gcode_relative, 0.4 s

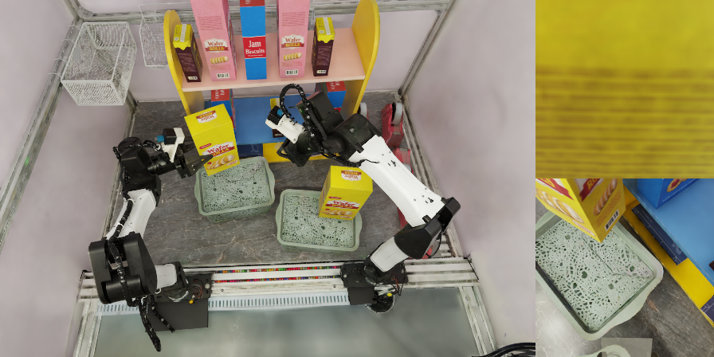R 289 -38 310, 34 55 -76, 81 -58 -5, 22. L 329 181 283, 35 -94 -3, -94 -35 -1, 57. Camera -155 24 992, 47 -2 -88, -7 -100 -2

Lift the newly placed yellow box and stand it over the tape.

T1 G91 G1 X9.7 Y21.5 Z-23.4 A-0.9 B3.7 C-8.8 S16.9
T2 G91 G1 X-7.3 Y43.5 Z-3.3 A0.0 B-0.1 C9.3 S45.6
